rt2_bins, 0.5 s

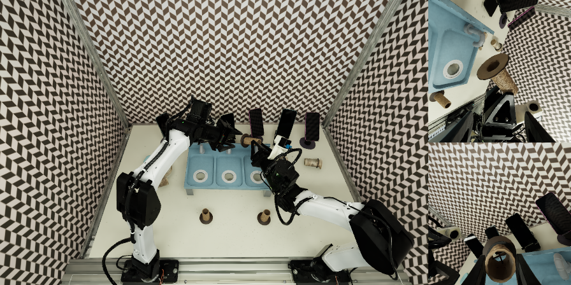R 387 -93 259, 96 29 4, 26 -76 -59, 29. L 391 -8 286, 16 -85 -50, 35 -42 83, 55. Camera -117 67 892, 63 1 -78, 0 -100 -1

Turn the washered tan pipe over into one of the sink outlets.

0 134 112 137 145 109 122 229 132 107 139 114 140 147 108
